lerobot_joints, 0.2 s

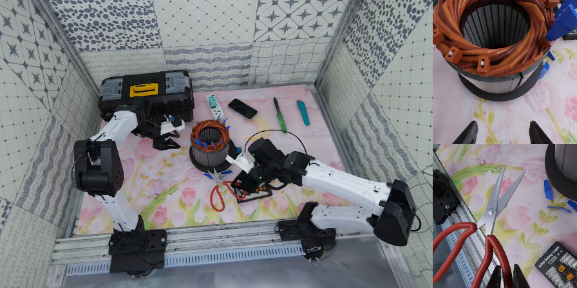R joints 48 59 43 -36 -21 12, 137 -54 161, 8 67 -73, 72 -55 -43, 10. L joints -7 103 79 -57 42 78, 344 153 143, 2 -69 -72, -100 -5 1, 49. Camera -192 20 930, 54 -2 -84, -7 -100 -2
{"right_j1.pos": 48.1, "right_j2.pos": 58.8, "right_j3.pos": 42.5, "right_j4.pos": -36.0, "right_j5.pos": -21.3, "right_j6.pos": 11.5, "right_grip.pos": 11, "left_j1.pos": -7.1, "left_j2.pos": 102.7, "left_j3.pos": 78.7, "left_j4.pos": -57.5, "left_j5.pos": 42.0, "left_j6.pos": 77.7, "left_grip.pos": 55}

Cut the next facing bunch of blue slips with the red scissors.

{"right_j1.pos": 67.3, "right_j2.pos": 71.7, "right_j3.pos": 48.0, "right_j4.pos": -20.4, "right_j5.pos": 12.8, "right_j6.pos": 47.1, "right_grip.pos": 0, "left_j1.pos": -2.5, "left_j2.pos": 87.7, "left_j3.pos": 67.9, "left_j4.pos": -62.9, "left_j5.pos": 44.7, "left_j6.pos": 65.2, "left_grip.pos": 33}
